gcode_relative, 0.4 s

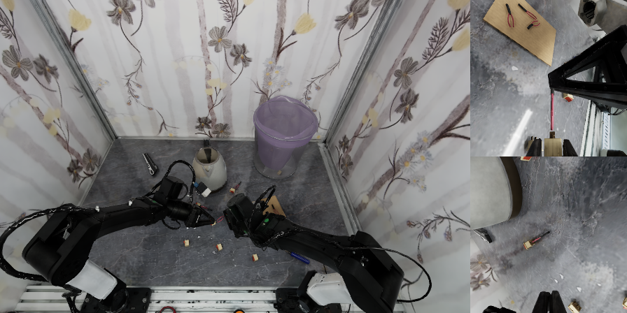R 250 -44 115, 53 44 -72, -64 -36 -69, 5. L 233 20 113, -6 -88 -48, -64 -34 69, 14. Camera -114 -52 864, 65 -2 -76, 0 -100 2

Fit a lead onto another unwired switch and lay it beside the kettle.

T1 G91 G1 X-1.2 Y4.6 Z0.4 A-0.1 B0.1 C0.5 S0.0
T2 G91 G1 X1.3 Y0.5 Z0.3 A0.0 B-0.3 C0.3 S0.0
